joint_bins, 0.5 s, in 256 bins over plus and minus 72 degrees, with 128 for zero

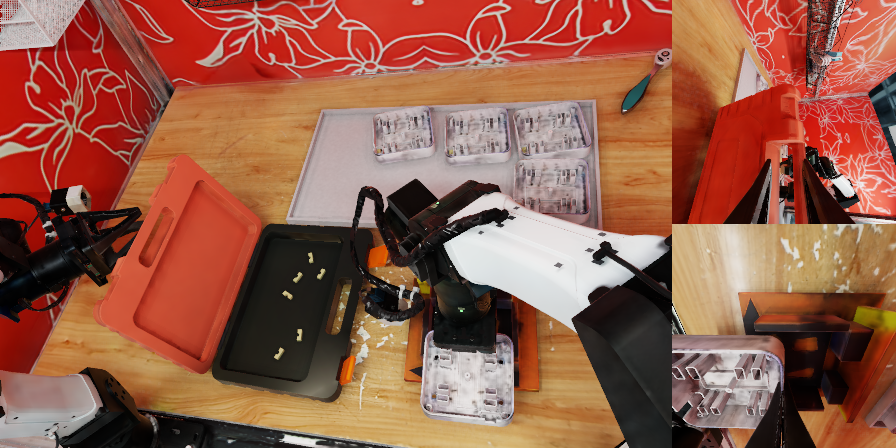R joints 44 86 53 -56 0 -49, 180 -138 64, 1 2 -100, 100 2 1, 2. L joints 44 70 36 -44 82 -3, 250 309 195, 70 -71 -13, -1 -19 98, 32. Camera -92 -191 705, 53 32 -79, 19 -95 -26

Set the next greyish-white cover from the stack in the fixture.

123 138 133 132 128 121 0 128 128 128 128 128 128 88
